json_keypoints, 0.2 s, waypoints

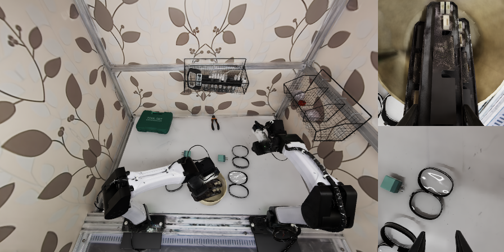R 325 -273 170, 45 15 -88, 29 -96 -1, 31. L 137 35 117, 9 -16 -98, -89 -46 -1, 49. Camera -145 48 887, 66 4 -75, 1 -100 -4
{"right": {"points": [270.4, -290.9, 275.7, 317.4, -248.9, 170.4, 332.4, -297.5, 170.0]}, "left": {"points": [126.1, 54.6, 235.3, 106.8, 19.3, 117.1, 167.5, 51.1, 117.6]}}

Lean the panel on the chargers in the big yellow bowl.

{"right": {"points": [270.2, -290.9, 275.7, 317.4, -249.2, 170.5, 332.2, -297.2, 170.1]}, "left": {"points": [126.4, 56.5, 235.2, 109.5, 26.4, 116.7, 161.1, 53.4, 116.7]}}
